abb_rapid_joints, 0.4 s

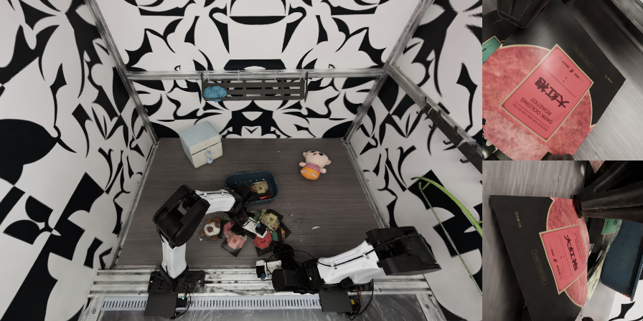R joints 94 82 20 -1 54 -33, 115 -67 41, 78 33 -54, 49 22 84, 22. L joints -41 108 57 -37 40 85, 164 20 21, -39 -49 -78, -79 61 2, 0. Camera -124 71 883, 63 -1 -78, -1 -100 0
T_ROB_R: MoveAbsJ [94.4,81.9,19.9,-1.3,53.6,-32.9], vmax, fine, tool0;
T_ROB_R: g_MoveTo 21.8;
T_ROB_L: MoveAbsJ [-41.1,107.6,57.4,-36.7,39.8,85.2], vmax, fine, tool0;
T_ROB_L: g_MoveTo 0.0;

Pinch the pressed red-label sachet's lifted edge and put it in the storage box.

T_ROB_R: MoveAbsJ [94.4,81.7,18.5,2.5,53.3,-36.3], vmax, fine, tool0;
T_ROB_R: g_MoveTo 0.0;
T_ROB_L: MoveAbsJ [-40.7,108.4,57.1,-35.5,38.4,85.3], vmax, fine, tool0;
